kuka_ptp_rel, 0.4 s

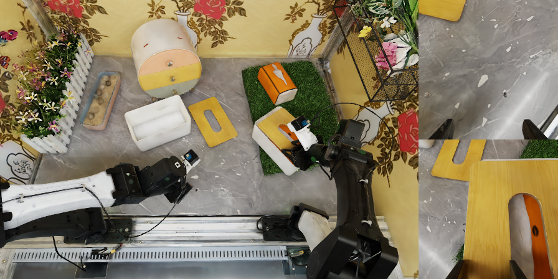R joints -23 56 37 -47 -38 -50, 232 -293 137, 53 44 -73, 60 -80 -4, 44. L joints -67 68 37 -25 -9 -14, 141 45 100, 36 -43 -83, -77 -64 0, 64. Camera -103 -20 846, 46 -2 -89, -1 -100 2

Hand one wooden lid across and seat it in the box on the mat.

R: PTP_REL {A1 -0.08, A2 -0.15, A3 -0.04, A4 -0.24, A5 -0.02, A6 -0.07}
R: GRIP(29.8)
L: GRIP(63.9)
